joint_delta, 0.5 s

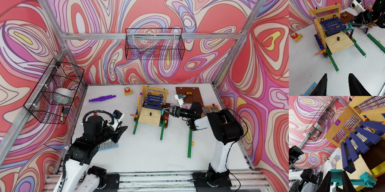R joints 12 114 43 72 -65 53, 373 -73 165, 24 97 2, 62 -14 -77, 19. L joints -18 39 45 -40 21 13, 215 171 258, 64 -57 -52, -66 -75 1, 33. Camera -119 63 905, 63 -1 -77, -2 -100 -1

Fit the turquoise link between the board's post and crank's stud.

R503502492509501448481 L500500500500500500501
